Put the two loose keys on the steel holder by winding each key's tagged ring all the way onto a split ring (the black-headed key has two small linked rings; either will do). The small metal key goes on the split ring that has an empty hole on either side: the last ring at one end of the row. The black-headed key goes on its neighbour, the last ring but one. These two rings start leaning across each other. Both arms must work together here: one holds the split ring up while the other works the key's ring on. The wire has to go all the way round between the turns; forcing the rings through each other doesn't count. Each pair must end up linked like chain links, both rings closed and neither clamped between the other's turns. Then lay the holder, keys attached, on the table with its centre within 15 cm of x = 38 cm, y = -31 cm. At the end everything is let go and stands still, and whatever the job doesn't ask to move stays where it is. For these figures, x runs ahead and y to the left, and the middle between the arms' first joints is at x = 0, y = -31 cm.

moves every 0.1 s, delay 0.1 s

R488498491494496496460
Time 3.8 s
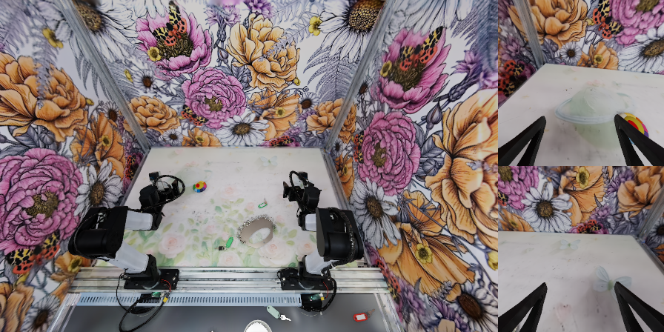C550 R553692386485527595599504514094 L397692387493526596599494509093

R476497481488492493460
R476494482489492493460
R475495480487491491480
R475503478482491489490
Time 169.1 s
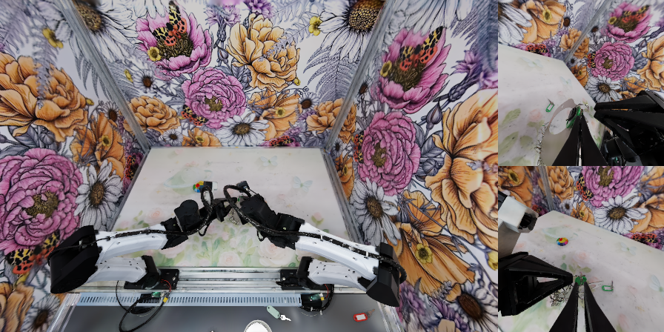C550 R491660345457545578586494551008 L485664346582510557549436441002

hold
hold
hold
hold
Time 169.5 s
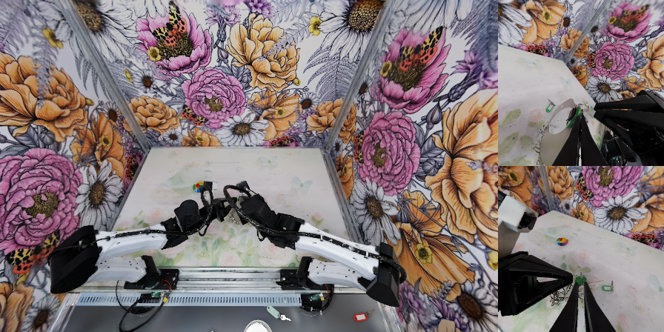C550 R491660345457545578586494551008 L485664346582510557549436440002

hold
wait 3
R500503501502499501500 L500501500495500498499
R499505504505498501500 L500501500491500495499
R498503503505498502500 L500501500491500495499
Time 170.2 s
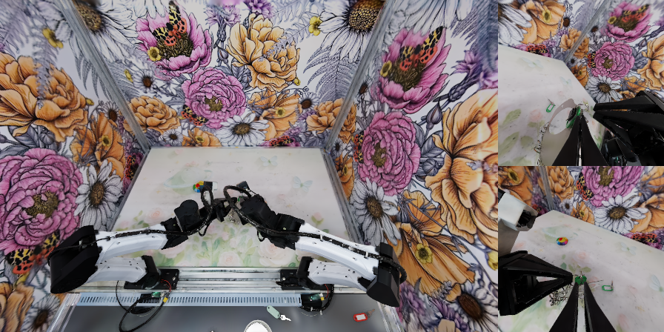C550 R492662344457545578586493551008 L485664346582510557549436441002

R496497505507497504500 L500500500489500494499
R494491506509497506500 L500499500487500492499
R494491507508497506500 L500499500489500494499
R493491507506498505500 L500499500492500495499
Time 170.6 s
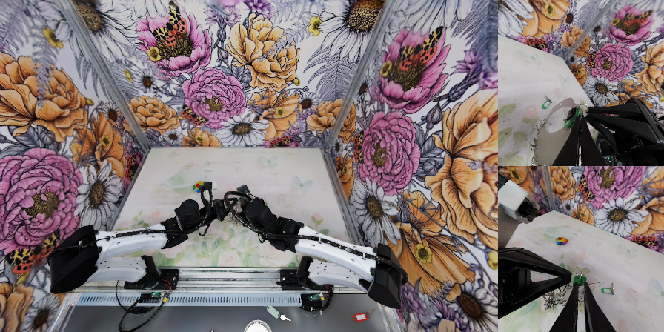C550 R492664345455541579584490553008 L485665345582511556546429447002

R493490507504499504500 L500498499495500497499
R493492506502499503500 L500497500497500497499
R495496505 L499497500497500498499
R496497504 L499497501498499498499
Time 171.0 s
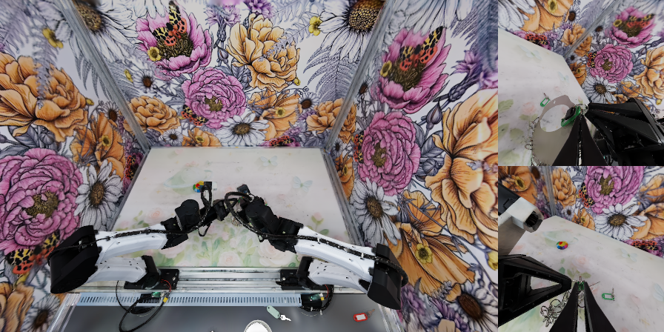C550 R491663346453537580584491553008 L485665345582512555545426450002

R496496503 L499497500
R495495502 L499498500
R496495502 L499498501
R496495502
